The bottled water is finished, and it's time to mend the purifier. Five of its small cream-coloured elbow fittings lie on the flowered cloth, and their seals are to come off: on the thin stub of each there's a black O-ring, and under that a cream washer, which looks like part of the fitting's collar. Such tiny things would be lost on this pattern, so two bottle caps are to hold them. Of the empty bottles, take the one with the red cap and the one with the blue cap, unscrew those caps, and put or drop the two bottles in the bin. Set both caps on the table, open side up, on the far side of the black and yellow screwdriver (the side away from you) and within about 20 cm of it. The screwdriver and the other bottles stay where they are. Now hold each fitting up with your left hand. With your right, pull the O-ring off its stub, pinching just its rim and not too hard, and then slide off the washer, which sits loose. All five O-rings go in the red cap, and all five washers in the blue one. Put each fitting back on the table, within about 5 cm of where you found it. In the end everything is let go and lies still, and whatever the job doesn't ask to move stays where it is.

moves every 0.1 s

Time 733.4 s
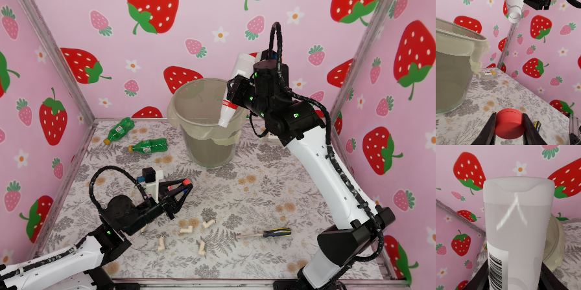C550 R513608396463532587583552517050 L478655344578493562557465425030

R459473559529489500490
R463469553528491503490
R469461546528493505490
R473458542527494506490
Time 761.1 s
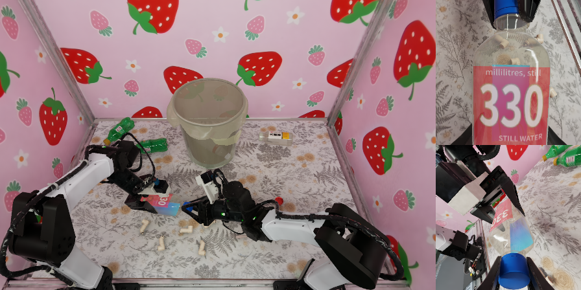C550 R473679341408530524537555575030 L449689342558580483474499403055

R503498498574478481490
R502498497570479482490
R502497497558482486490
R502496497548485489490 L503499499
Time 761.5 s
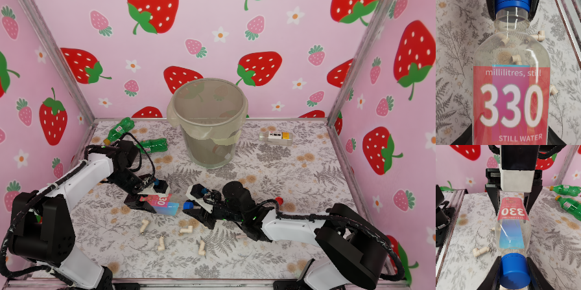C550 R472678340408532525524494597030 L448690343557581484475499403055

R505495497531490493490 L503499498
R507494496519494496490 L503499498
R512493495510496499490 L502499498
R517493493505497500490
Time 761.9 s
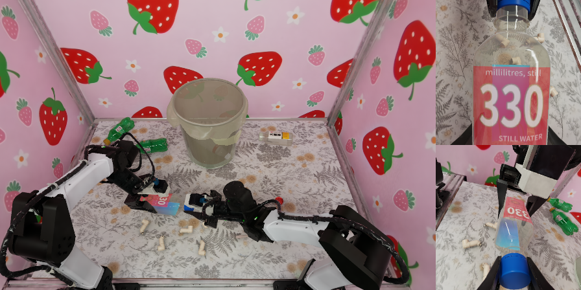C550 R473677340409532525517473595030 L449689343558580484474499403055

R520493491503498501490
R521493491
R518498491
R516507492497498497490
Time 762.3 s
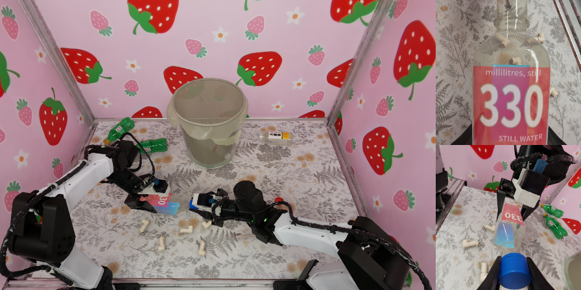C550 R478671338407527526518469593030 L449689343558580484474499403055

R512513493496498496490
R509515494496498496490
R507514495496499496490
R507513495496499497490
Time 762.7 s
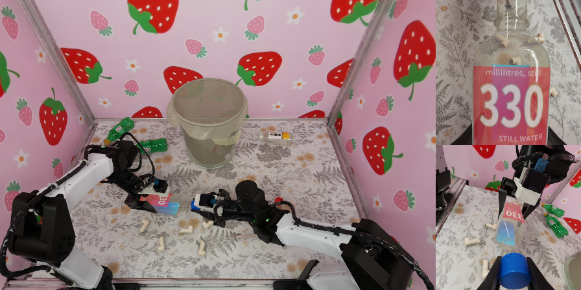C550 R479671338407528525516469594030 L449689343558580484474499403055

R507512496496499497490
R506511496497499497490
R505510496497500498490
R503506497
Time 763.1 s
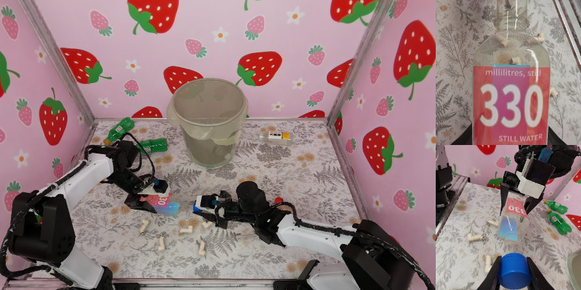C550 R480674337408530524515471594030 L449690343558580484474499403055

R502503498
hold
hold
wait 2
R507492505494505507490 L503484508503495497490
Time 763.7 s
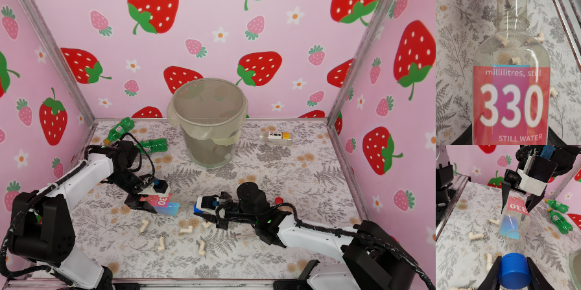C550 R481674337408531524516472595030 L449690343558580484475499403055

R515483509488511515490 L506468516507491494490
R526468516480520526490 L511442529513484488490
R531453521476526536490 L517418540519479483490
R532446525475529539490 L520404547523475479490
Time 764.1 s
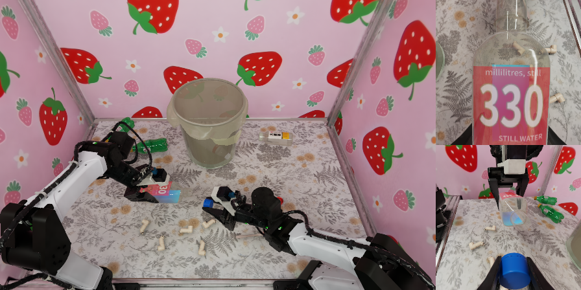C550 R490669339409518536536496593030 L451677349564577500488510401055

R532446527474529540490 L521401549523473477490
R527455524478524534490 L521401550522473476490
R523466522482521528490 L522399551523474475490
R516479516488514518490 L523395552525474475490
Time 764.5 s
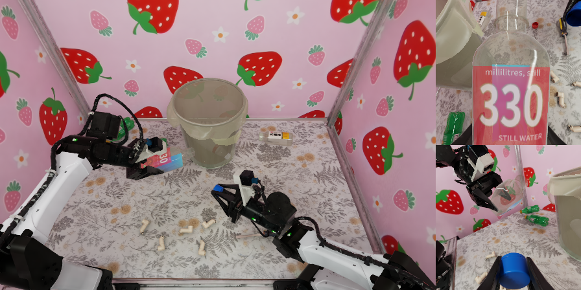C550 R498659344416501554552527581030 L457654362572562531518526405055

R510488512493510511490 L523390551527474476490
R506491508498506506490 L520387555528472476490
R504493506500505504490 L517384558530471476490
R503493505501504503490 L520395569530470476490
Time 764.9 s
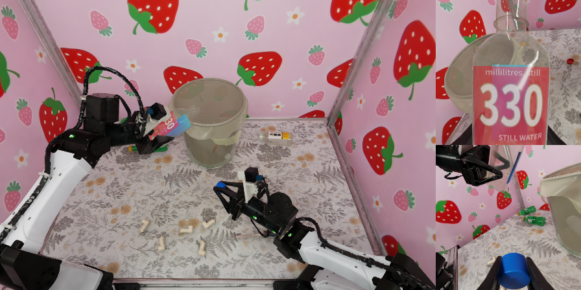C550 R499658346418499557554534577030 L464633374572544554541536416055

R502493504502503503490 L524409579529470477490
R502494503502502503490 L526434583526474480490
R501495502 L524448580524477482490
R500498501 L521457572523481484490
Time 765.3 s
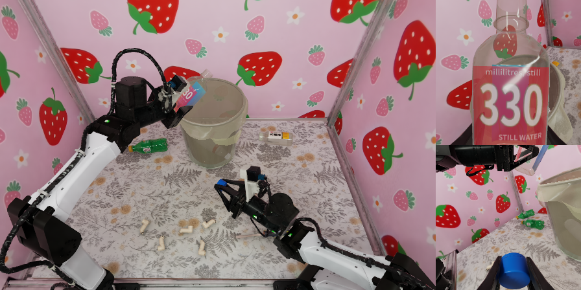C550 R500656347420496559555534576030 L477625400560527575564540434055

L521456566524484484490
R499503501 L521455558524487485490
R499503501 L520454553523489485490
R499503500 L515452540521491487490
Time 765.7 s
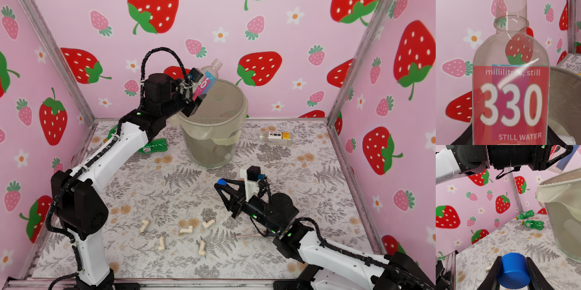C550 R500656347420496560555534576030 L485630419553519582572541444055

L511451529520493488490
L504449514518494489490
L501447506517496490490
L500448501516497490490
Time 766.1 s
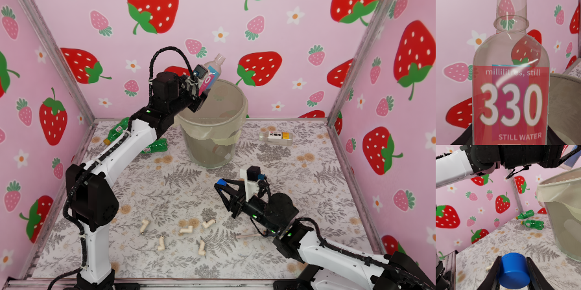C550 R500656347420496560555534576030 L487629425551515585575542448055

L500449500515498491490
L500453500515498491490
L500454500514498492490
L500459500513498492490
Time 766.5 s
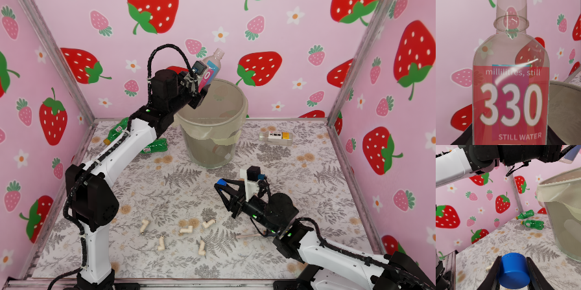C550 R500656347420496560555534576030 L487624425550509586577542451055

L500467499511499494490
L500479500507499496490
L500488500504500498490
L500493500
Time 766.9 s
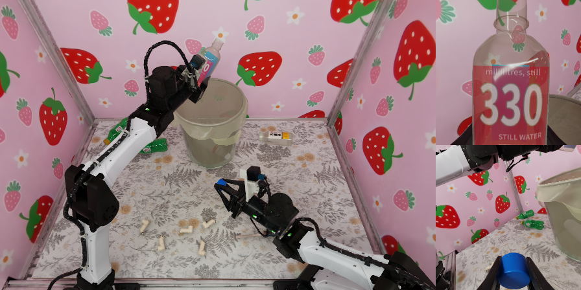C550 R500656347420496560555534576030 L487617425549500587579542455055

L500497500
hold
L500502500
L500503500
L500502500
L500502500
L500502500
L500502500
L500502500
L499502500
L499502500
L500502500
L500502500
hold
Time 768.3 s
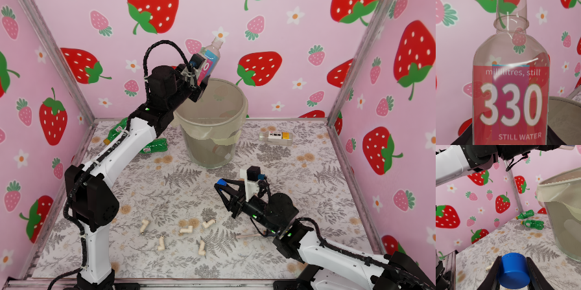C550 R500656347420496560555534576030 L487617425549500587579542455055

L500502500
hold
hold
hold
L500501500500500500520
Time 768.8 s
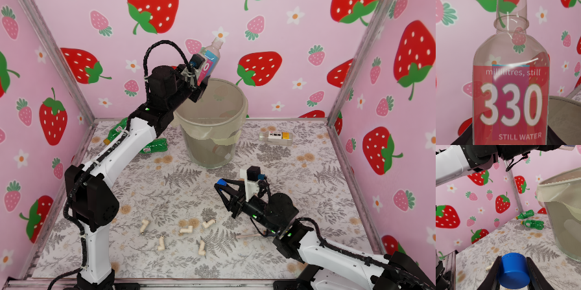C550 R500656347420496560555534576030 L487617425549500587579542455055

L500500500500500500520
L500501500500500500514
hold
hold
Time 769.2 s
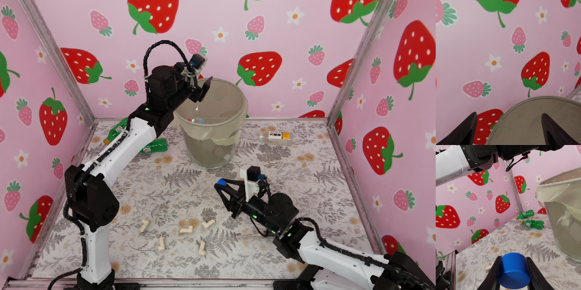C550 R500656347420496560555535576030 L487617425549500587579542455074

hold
L491503484492501496500
L483506468485502492500
L469509441472504486500
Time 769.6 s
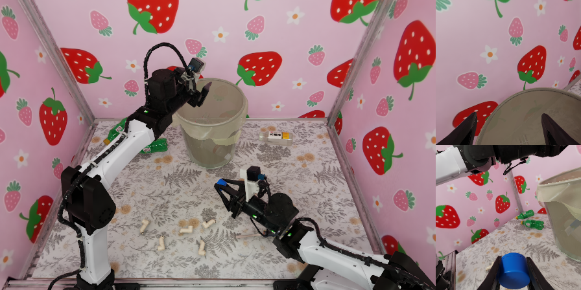C550 R500656347420496560555535576030 L486622421550508586580535451074

L461500420465506480500
L457497409459507475500
L459506407454507473500
L482534417446509473500
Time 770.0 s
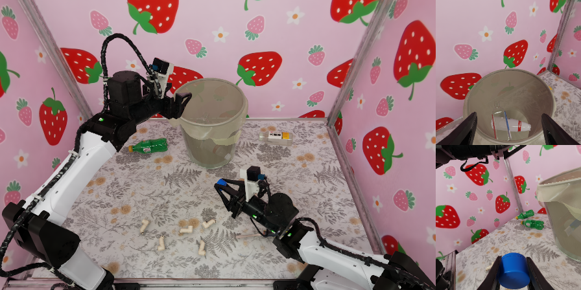C550 R500656347420496560555535576030 L472615395557523579581499441074

L504558425439512473500
L522572433435513473500
L527574435433513473500
L528563433435511472500
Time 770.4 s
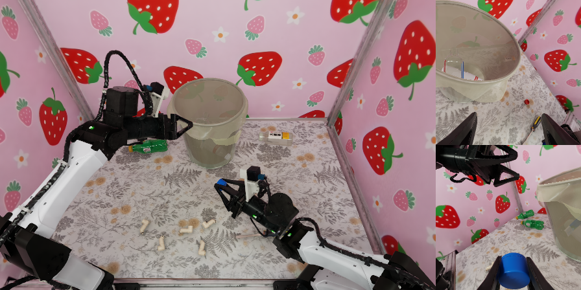C550 R500656347420496560555535576030 L476633377573546551569447451074

L529551430437511470500
L529542429439510469500
L531536429440511468500
L540531434445511469500
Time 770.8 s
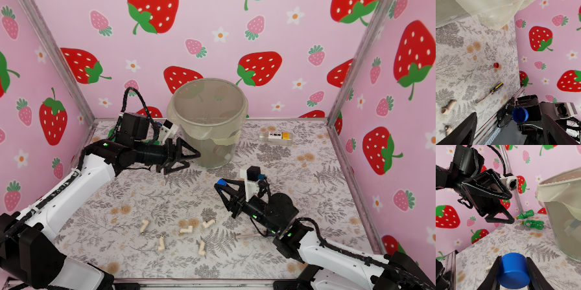C550 R500656347420496560555535576030 L483651358587547517548413493074

L548528438448510469500
L548514457465508477500
L543499475480505483500
L532484493493502488500
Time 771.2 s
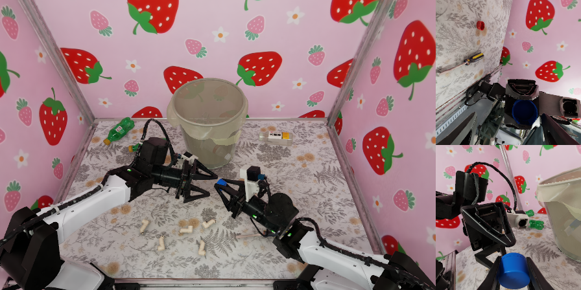C550 R500656347420496560555535576030 L497659345595532498531408523074

L523492498496501493500
L512502499496501497500
L505506499496500499500
L502506499
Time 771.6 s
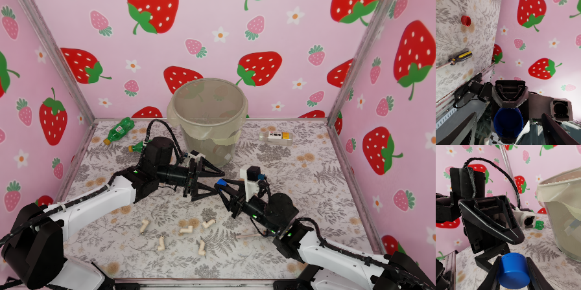C550 R500656347420496560555535576030 L501656345596527497527407524074

L501506498
L500508498497501502500
L500509497497501502500
L500509497497501502500
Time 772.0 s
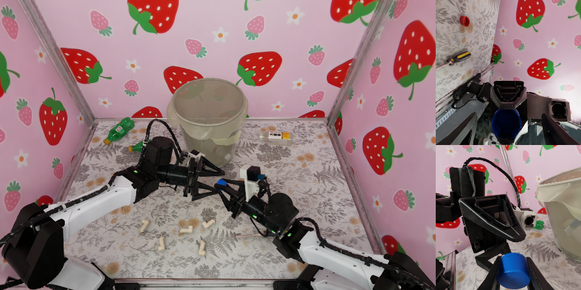C550 R500656347420496560555535576030 L501656345596526497526407524074

L500508497
L499507497
L499505498
L499503498
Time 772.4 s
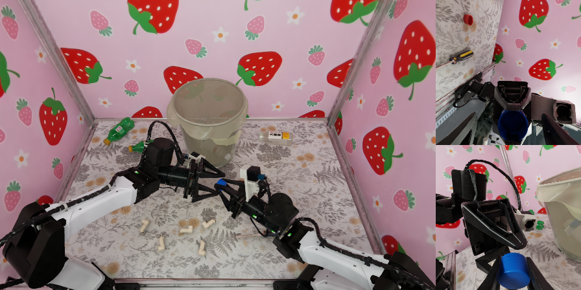C550 R500656347420496560555535576030 L501658345596528497528407526074

hold
hold
hold
L501496498501500500460
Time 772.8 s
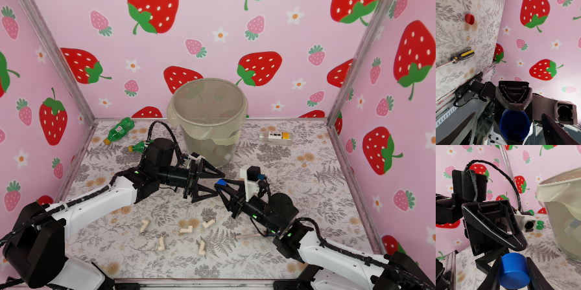C550 R500656347420496560555535576030 L501658345596528496528408527065

L502494496501500500460
L502494496501500499468
R501496500 L501494497501500499489
R501494501 L500494498501500499493
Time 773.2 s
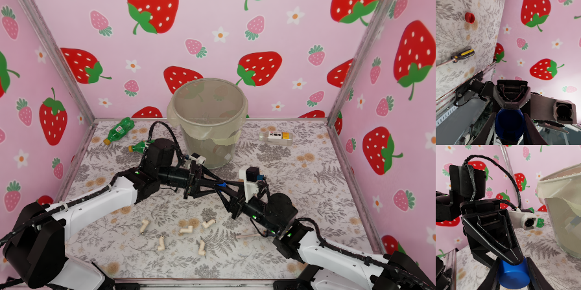C550 R500657347419498559555535576030 L501658344596528496528408526030

R501495501 L500494498501500499494
R501494501 L500493498501500499494
R501495501 L500493498501500499504
R501495501 L500494498
R501495501 L500494498
R501495500 L500494498
R501495501 L500494498
R501496501 L501495499
R501497501 L501496499
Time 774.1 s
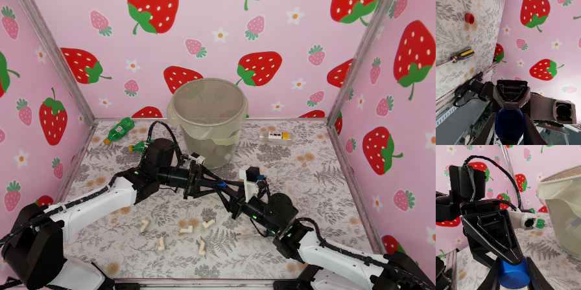C550 R500657346419497559554535577030 L501657344596528497528408526030

R501497501 L501496499
R501497501 L501496499
R501498501 L501497499
R501498501 L501497499
R501498501 L501497499
R501498501 L500497499
R500498501 L500497499
L500498500
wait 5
R500500501500501500516
R500500501500501500516
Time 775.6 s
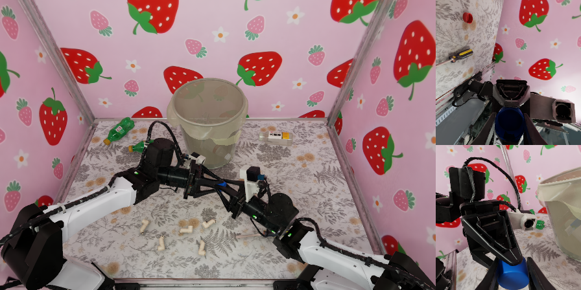C550 R500656347420496560555534576039 L501657343596527496527407526030

R500500501500501499512
R498503497 L500501503
R498504497 L500502503
R498504497 L500502502
R513505491498500497500 L492504504504500504500
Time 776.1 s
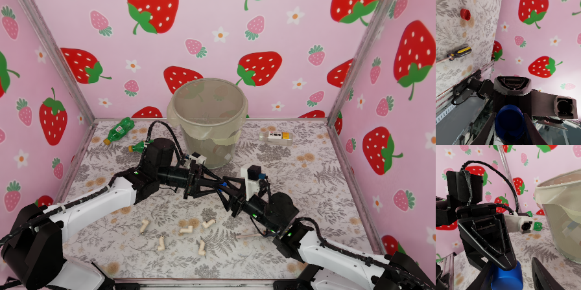C550 R501655347421495561556534575045 L501656343596527495527407525030

R528507485497501495500 L485506505509502506500
R543509491492507488500 L498518506517506511500
R550519502486512480500 L512533506522509516500
R550536513476515470500 L529547508528512520500
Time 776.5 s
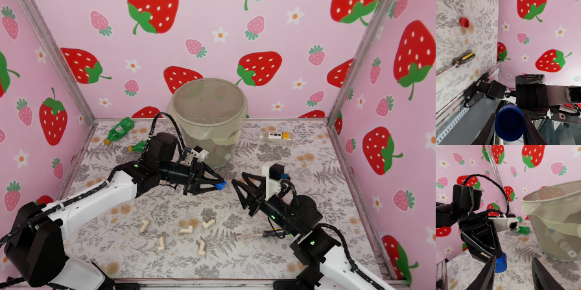C550 R516647346430497571567532567045 L503656343594533492533406505030

R552542517470517465500 L539562510532513525500
R559547517466519462500 L545573512538514529500
R565550515463521460500 L547576515544515530500
R564550512464520462500 L548577518548516531500
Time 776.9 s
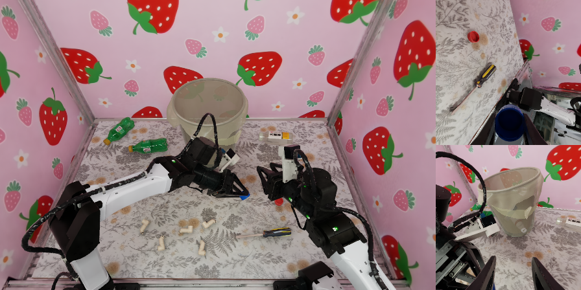C550 R536647355456533583589521539045 L522672342584554490547420464030

R560547508466518465500 L547579520550517532500
R547542501471513472500 L545579523551516533500
R536533496477509479500 L543579525552516533500
R520525493484504487500 L537580525549514532500
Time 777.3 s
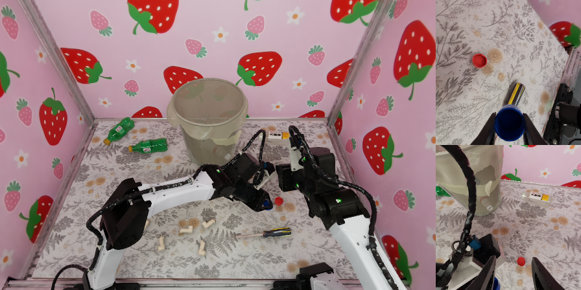C550 R550654359480559578598505521045 L540690342570571502549453427030

R510520492489501492500 L516561523535508525500
R503517492492499496500 L497541521522502518500
R501513494494498497500 L486521520513498512500
R499512495495498498500 L487511521509496507500
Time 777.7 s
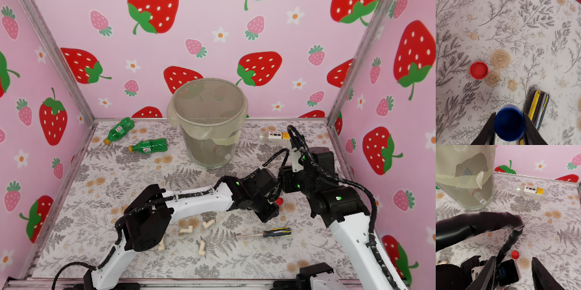C550 R553656358486564576598501518045 L546703342560579514545482412030

R499511495495498499500 L489510518506496506500
R498510496496498500500 L489510516504495505500
R498508497496498500500 L491510513503496505500
R498506499497498500500 L493509509502497504500
